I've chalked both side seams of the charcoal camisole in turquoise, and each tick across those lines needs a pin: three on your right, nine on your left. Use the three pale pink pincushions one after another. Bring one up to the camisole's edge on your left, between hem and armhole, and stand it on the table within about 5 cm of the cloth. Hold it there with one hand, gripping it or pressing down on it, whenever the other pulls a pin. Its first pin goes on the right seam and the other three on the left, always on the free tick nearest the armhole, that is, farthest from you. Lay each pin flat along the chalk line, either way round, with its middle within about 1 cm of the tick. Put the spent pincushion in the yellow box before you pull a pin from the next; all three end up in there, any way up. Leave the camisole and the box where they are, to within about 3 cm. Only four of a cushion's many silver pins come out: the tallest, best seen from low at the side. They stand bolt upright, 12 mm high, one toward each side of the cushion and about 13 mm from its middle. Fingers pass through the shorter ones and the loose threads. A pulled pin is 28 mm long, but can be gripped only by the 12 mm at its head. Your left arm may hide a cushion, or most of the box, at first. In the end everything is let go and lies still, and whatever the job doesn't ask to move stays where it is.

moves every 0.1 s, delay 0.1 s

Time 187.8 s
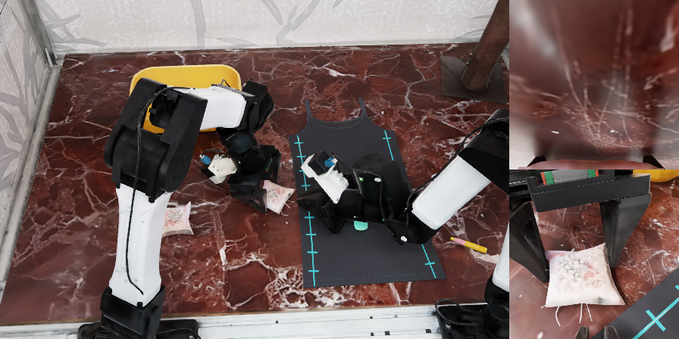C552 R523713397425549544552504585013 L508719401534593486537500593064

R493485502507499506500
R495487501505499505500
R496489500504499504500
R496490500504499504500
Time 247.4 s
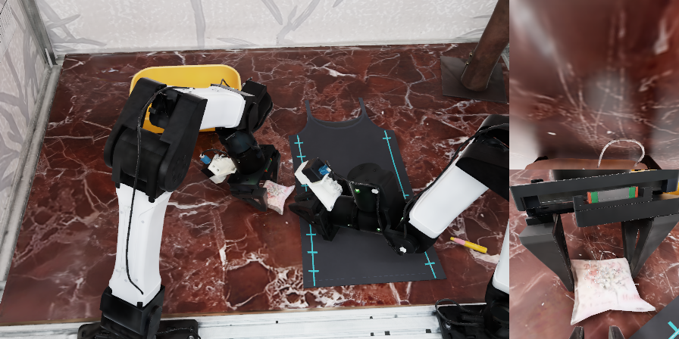C552 R519711393423545546551501586019 L508719402535593486537500593060

R495495499502499503500 L498501499
R497496500 L499501499
R499498500 L499501499
L499501499
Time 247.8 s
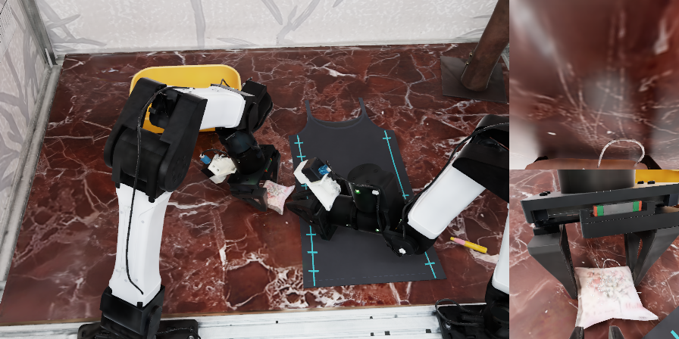C552 R518709393422542546551500586019 L508719402535593486537500593060

L498501499
R501502499 L499501499
R501502499 L499501499
R501502499 L499501499
R501502499 L498501499
R501502499 L498501499
R501502499 L499501499
L499501499
R495502502 L499501499
R490503505 L498501499
R484503509 L498501499
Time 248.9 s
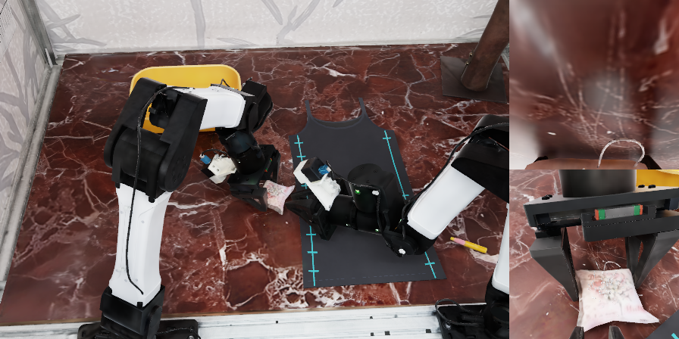C552 R517709393421541546550500586019 L508719402535593486537500593060

R483502510 L499501499
R486502509 L499501499
R490503507 L499501499
R492503507 L498501499
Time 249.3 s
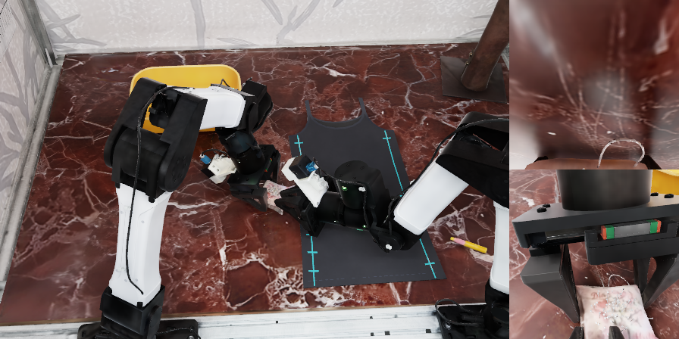C552 R512710395421541545549500587019 L508719402535593486537500593060

R492503508 L499501499
R494502507 L499501499
R494502506 L499501499
R494502506 L498501499
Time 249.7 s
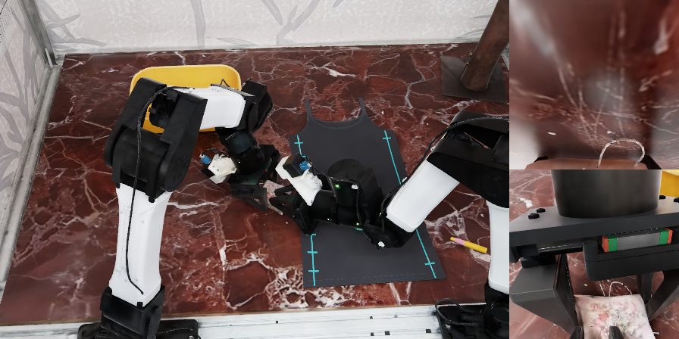C552 R510711397421541545549500587019 L508719402535593486537500593060

R494502507 L498501499
R496502506 L499501499
R498501504 L499501499
R500501504 L499501499
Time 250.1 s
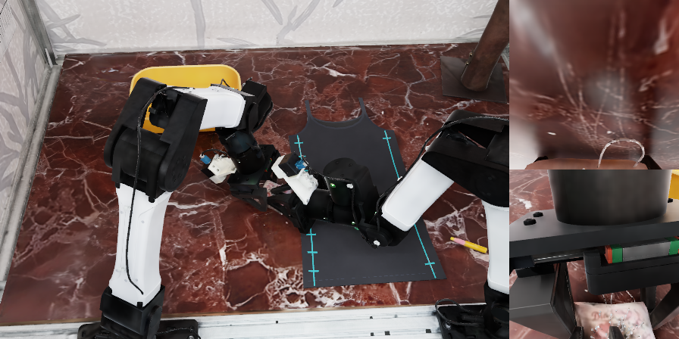C552 R508712398420541545549500587019 L508719402535593486537500593060

R500500504 L498501499
R500500503
R500500504 L499501499
R500500503 L499501499
R500500503 L499501499
L498501499
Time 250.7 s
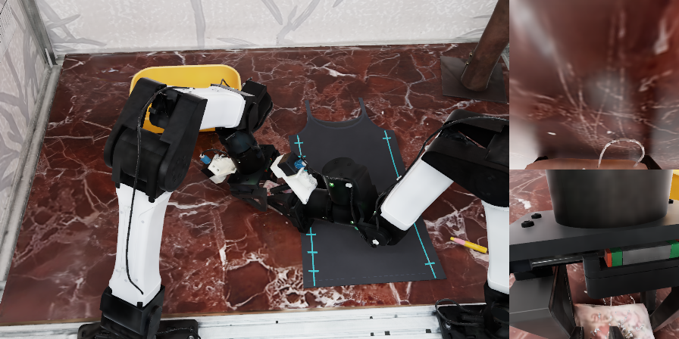C552 R508712398421541545549500587019 L508719402535593486537500593060

L498501499
L499501499
L499501499
L499501499
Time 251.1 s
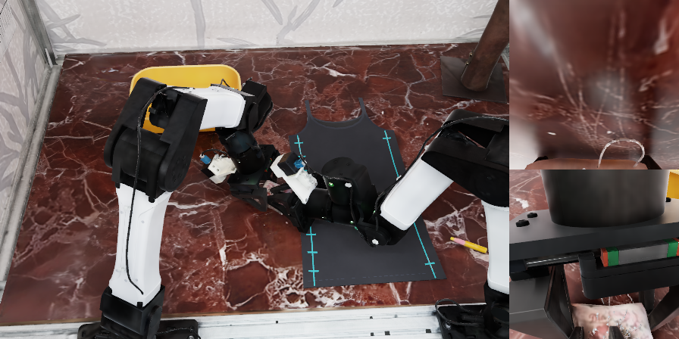C552 R508712398421542545550500587019 L508719402535593486537500593060

L498501499
R500500500500500500481 L498501499
R500500500500500500481 L499501499
R500500500500500500495 L499501498
L499501499
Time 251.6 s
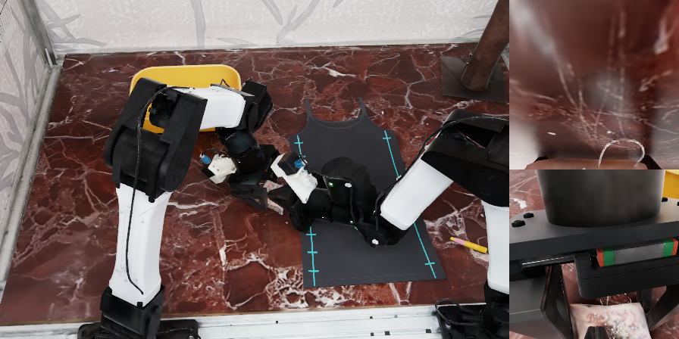C552 R508712398422542546551500586001 L508719402535593486537500593060

L498501499
L498501499
R500495499 L499501499
R500490499 L499501499
R502483498 L499501499
R505476497 L499501499
R514475492498502500500 L499501499
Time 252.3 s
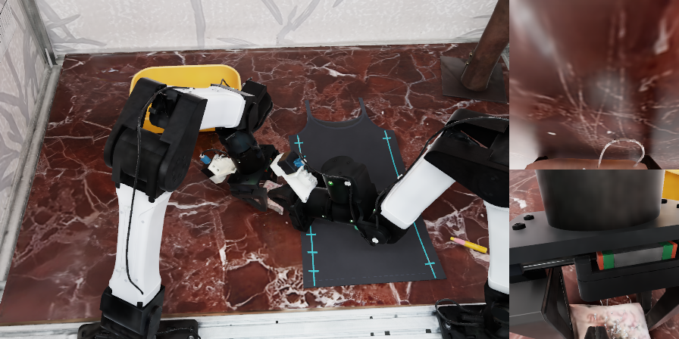C552 R508711398422542546551500586001 L508719402535593486537500593060

R522479487496503499500 L499501499
R525490484489508495500 L498501499
R524500484484511491500 L498501499
R521505485480514489500 L499501499
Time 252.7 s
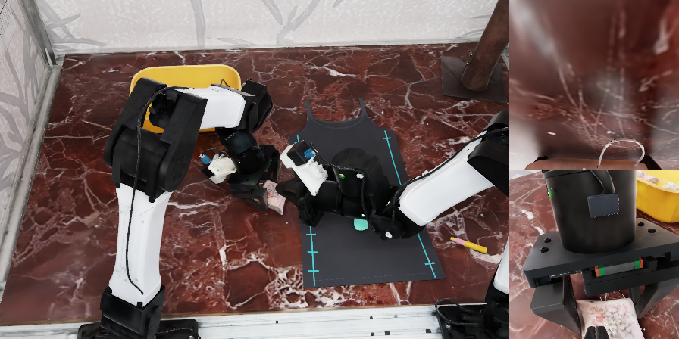C552 R512703396423544546553504584001 L508719402535593486537500593060

R520508487478516488500 L499501499
R519507490478517488500 L499501499
R519506490478517488500 L498501499
R521507489478518488500 L499501499
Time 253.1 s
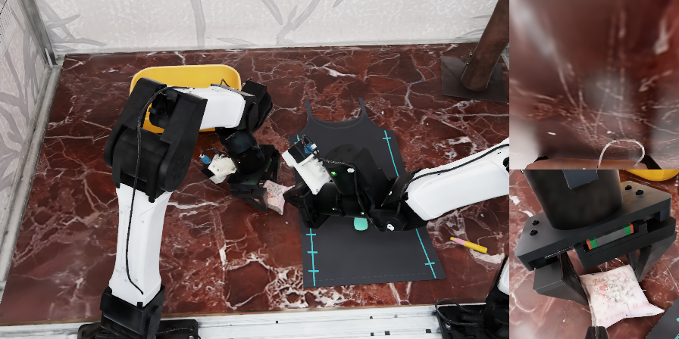C552 R516704392435561545565514575001 L508719402535593486537500593060

R521506488478518488500 L499501499
R521505487478517488500 L499501499
R520503487478517488500 L499501499
R520504487478517488500 L499501499
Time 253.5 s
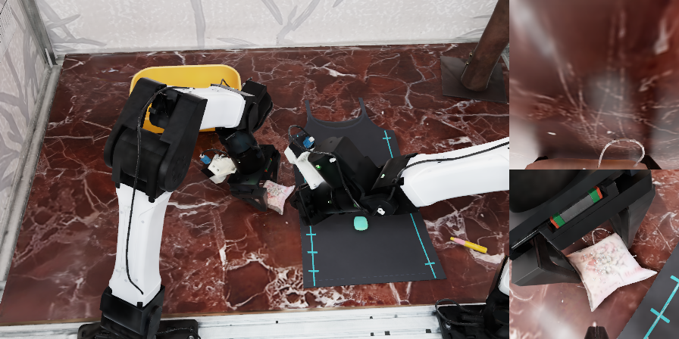C552 R519705390448576540578522559001 L508719402535593486537500593060

R521506486478517487500 L499501499
R522511484477517486500 L498501499
R523513482476516486500 L498501499
R523513482475516486500 L499501499
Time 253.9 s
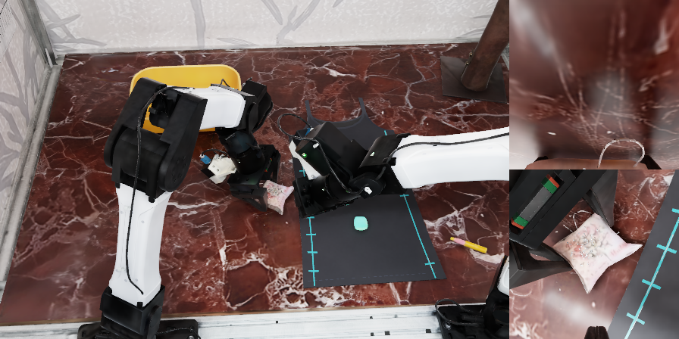C552 R521704388461587531588524541001 L508719402535593486537500593060

R522511483475516487500 L499501498
R521512483476516487500 L499501499
R522513484476516487500 L499501499
R518516486481512489500 L498501499
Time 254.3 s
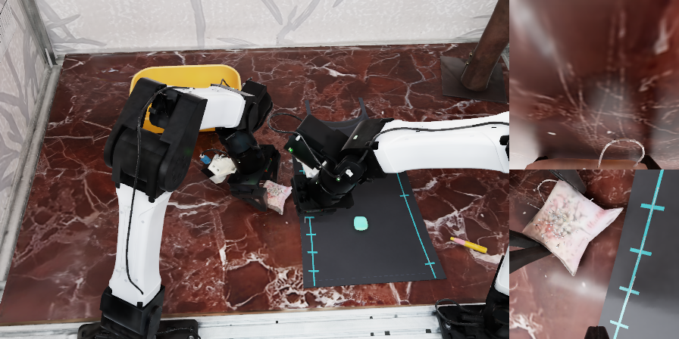C552 R523706385474595517595522522001 L508719402535593486537500593060

R515517490487508492500 L498501499
R512516492491505494500
R509513495494503496500 L499501498
R508510496495502497500
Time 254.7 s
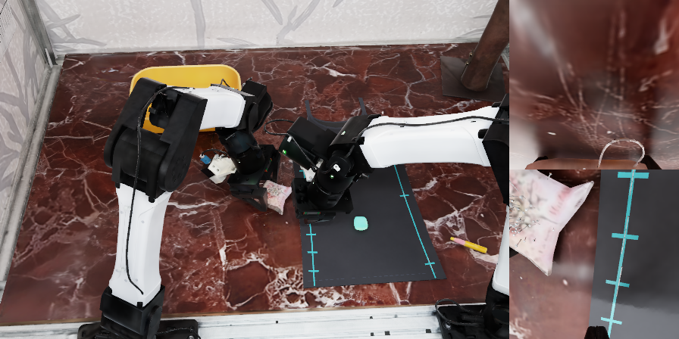C552 R525711384481598507598518512001 L508719402535593486537500593060

R507510497497501498500 L499501499
R507510497497501498500 L498501499
R507512496498500498500 L498501499
R509514496497500497500 L499501499
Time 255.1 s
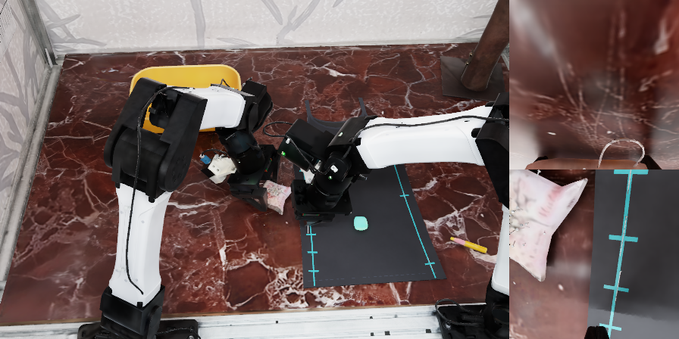C552 R525712384481598506598518511001 L508719402535593486537500593060

R510513495497500497500
R510510495497500497500 L499501498
R510507495498500497500
R510506496498500497500 L499501499
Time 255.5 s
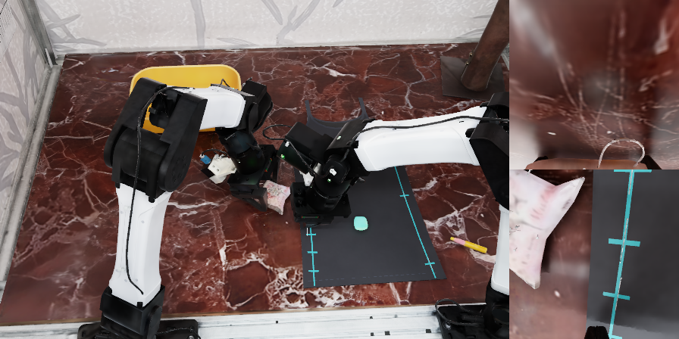C552 R525715384481598506598518511001 L508719402535593486537500593060

R510506495498500497500 L498501499
R510506495497500497500 L498501499
R509505496498500497500
R506502497 L499501498
